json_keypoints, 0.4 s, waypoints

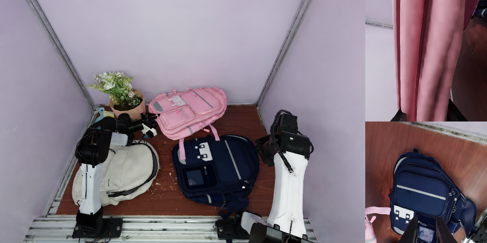R 230 -383 261, 39 -16 -91, -88 -35 -32, 21. L 508 77 151, 37 -93 4, -12 -9 -99, 38. Camera -120 -71 876, 64 2 -77, 1 -100 -1
{"right": {"points": [183.4, -364.8, 369.5, 248.3, -376.4, 267.2, 212.5, -390.6, 254.2]}, "left": {"points": [463.3, 188.7, 145.8, 504.6, 74.8, 122.1, 511.8, 80.2, 179.4]}}

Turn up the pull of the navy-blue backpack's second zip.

{"right": {"points": [184.5, -368.1, 372.8, 252.1, -383.6, 272.7, 216.2, -398.6, 259.3]}, "left": {"points": [468.0, 189.4, 163.8, 514.6, 78.4, 167.0, 514.3, 80.7, 186.9]}}
